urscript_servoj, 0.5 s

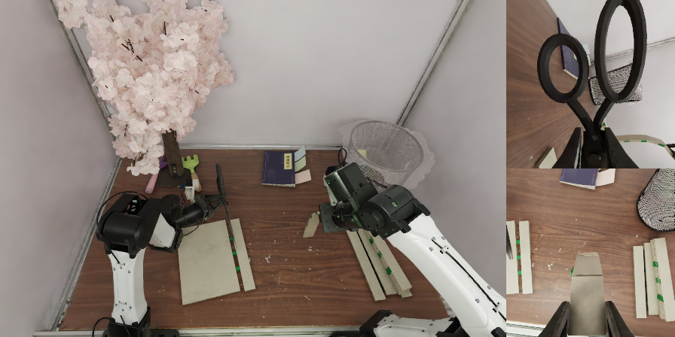R joints 34 71 83 -75 12 23, 240 -182 268, 49 8 -87, 16 -99 -1, 32. L joints -10 120 39 75 45 -70, 414 115 92, 57 -82 -8, -18 -21 96, 22. Camera -148 24 888, 66 -1 -75, 0 -100 2
servoj([0.5890, 1.2316, 1.4481, -1.3030, 0.2166, 0.3956]) # right
rq_move(164) # right
servoj([-0.1744, 2.0878, 0.6737, 1.3118, 0.7908, -1.2224]) # left
rq_move(193) # left

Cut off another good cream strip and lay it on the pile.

servoj([0.1832, 1.1984, 1.4569, -1.3121, -0.0043, -0.0244]) # right
rq_move(255) # right
servoj([-0.1523, 2.0520, 0.7094, 1.2089, 0.7450, -1.1844]) # left
rq_move(255) # left
